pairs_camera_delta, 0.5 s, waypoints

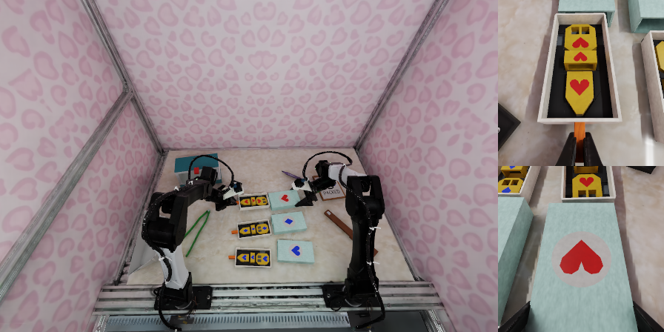R 221 150 997, -77 49 40, -16 -76 63, 80. L -68 168 954, 67 37 65, 18 77 -62, 9. Camera 893, 0 -64 -77

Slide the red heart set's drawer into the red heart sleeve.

R: position x=-1 y=+0 z=+0 rotation rx=-0.2 ry=-0.3 rz=+0.4 grip=-41 | L: position x=+1 y=+11 z=+0 rotation rx=-1.0 ry=+0.2 rz=+0.2 grip=-9
